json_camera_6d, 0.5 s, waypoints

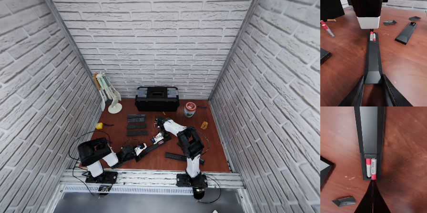R 32 271 943, -4 66 75, -48 -67 56, 0. L -116 351 902, 75 0 66, 49 67 -55, 40. Camera 932, -1 -64 -77
{"right": {"position": [0.032, 0.271, 0.943], "rotation": [-0.874, 0.343, -0.345, -0.485, -0.668, 0.565], "gripper": 0.000}, "left": {"position": [-0.116, 0.351, 0.902], "rotation": [0.444, -0.738, -0.508, 0.490, 0.675, -0.552], "gripper": 0.040}}

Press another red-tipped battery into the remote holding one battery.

{"right": {"position": [0.012, 0.273, 0.927], "rotation": [-0.871, 0.331, -0.363, -0.488, -0.666, 0.563], "gripper": 0.004}, "left": {"position": [-0.116, 0.351, 0.902], "rotation": [0.444, -0.739, -0.507, 0.490, 0.674, -0.553], "gripper": 0.030}}
